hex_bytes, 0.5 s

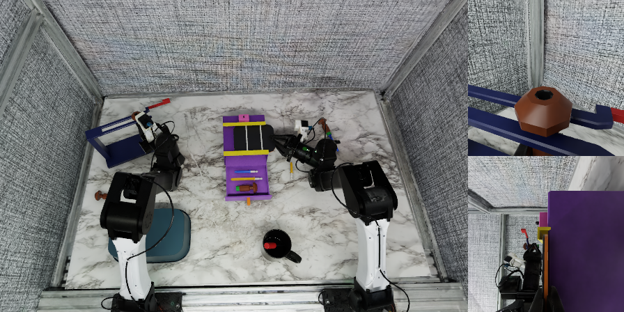R 130 836 476, -87 0 50, 0 100 0, 4. L -310 782 503, -68 0 74, 74 -1 68, 21. Camera 914, 0 90 44, 100 0 0

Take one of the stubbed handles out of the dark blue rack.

7EB809813800800800FFF82180F80680C8157EFFFF
